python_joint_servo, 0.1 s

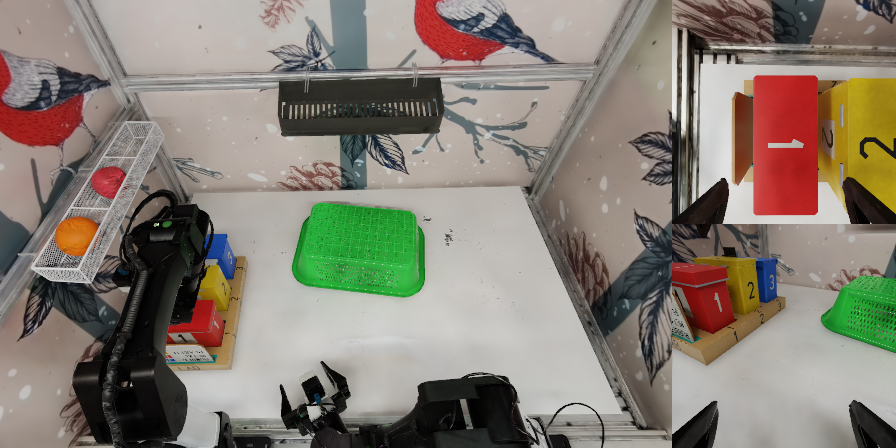R joints 93 120 49 55 62 14, 130 135 88, 86 49 -16, 49 -87 0, 90. L joints 5 85 82 -84 -24 -86, 252 394 202, -1 42 -91, 100 2 0, 79. Camera -109 48 894, 63 2 -78, 0 -100 -3
right.servo_j([1.619, 2.102, 0.855, 0.968, 1.073, 0.240])
right.gripper.move(0.090)
left.servo_j([0.080, 1.490, 1.438, -1.468, -0.414, -1.496])
left.gripper.move(0.079)

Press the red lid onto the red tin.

finish()
